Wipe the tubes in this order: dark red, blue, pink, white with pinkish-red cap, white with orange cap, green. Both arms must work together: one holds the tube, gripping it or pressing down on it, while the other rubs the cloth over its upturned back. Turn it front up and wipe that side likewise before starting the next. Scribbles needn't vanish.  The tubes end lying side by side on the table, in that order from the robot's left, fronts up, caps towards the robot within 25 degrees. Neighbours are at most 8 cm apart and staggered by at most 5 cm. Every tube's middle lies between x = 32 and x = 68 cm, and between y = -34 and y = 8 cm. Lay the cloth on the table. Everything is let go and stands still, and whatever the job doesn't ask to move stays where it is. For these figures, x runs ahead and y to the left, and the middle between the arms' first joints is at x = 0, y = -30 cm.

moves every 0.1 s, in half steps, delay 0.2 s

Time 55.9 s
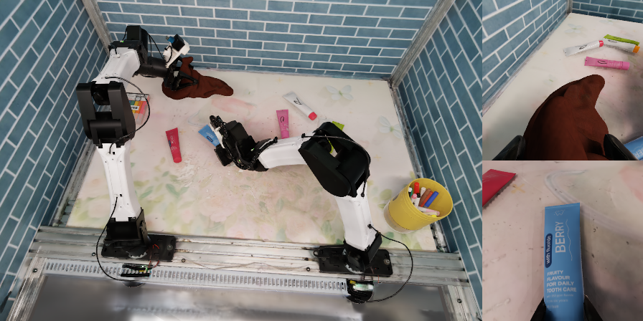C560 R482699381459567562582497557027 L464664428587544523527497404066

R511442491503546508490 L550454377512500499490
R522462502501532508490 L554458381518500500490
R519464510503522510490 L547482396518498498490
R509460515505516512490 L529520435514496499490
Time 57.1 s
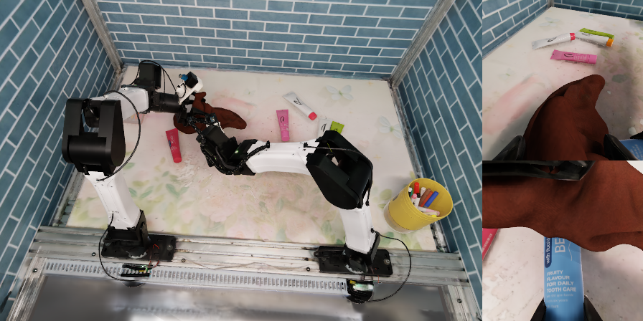C560 R482690377475567570593497536027 L475673403587543523527497404066

R493482507504500506490 L485496507
R492486505 L501490468
R494490504 L511486445
R494490504 L516488430
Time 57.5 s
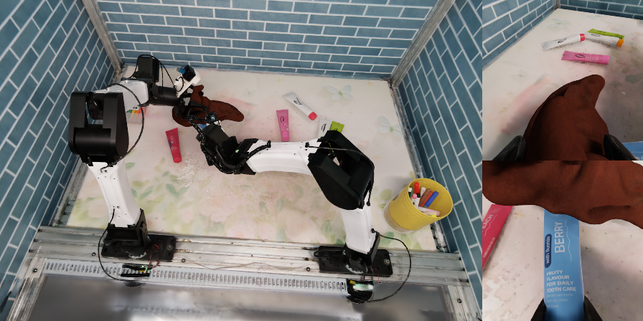C560 R482689377475566571593498535027 L473673408587543524527498404066

R495490506 L516492430
R496492504 L511506463
R496496504 L503520490492500503490
R496496504 L488528523490498501490
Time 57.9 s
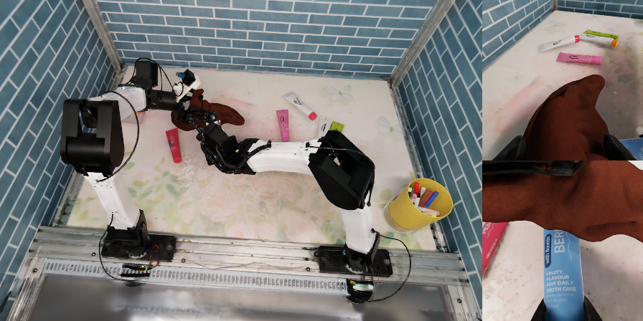C560 R482688377474566571593499536027 L474670401587542526527502404066

R496496502 L478534550490498501490
R496496502 L468524575492494503490
R494498501 L455510586495490506490
R496500496 L449478589497484506490
